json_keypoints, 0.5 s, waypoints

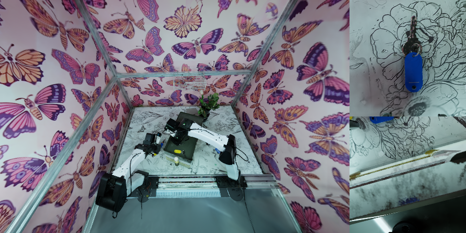R 233 72 171, 13 19 -97, 80 -60 -1, 20. L 241 224 61, 44 -22 -87, -45 -90 0, 35. Camera -113 69 877, 63 1 -77, -1 -100 -3
{"right": {"points": [217.6, 49.5, 287.8, 216.8, 83.9, 171.2, 248.7, 59.8, 170.7]}, "left": {"points": [188.2, 250.3, 165.5, 228.7, 199.2, 61.0, 253.3, 248.9, 61.0]}}

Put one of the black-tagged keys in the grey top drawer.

{"right": {"points": [213.6, 49.1, 290.6, 216.5, 81.9, 173.9, 244.5, 61.2, 174.0]}, "left": {"points": [188.4, 250.5, 165.7, 228.8, 199.3, 61.2, 253.6, 249.2, 61.2]}}
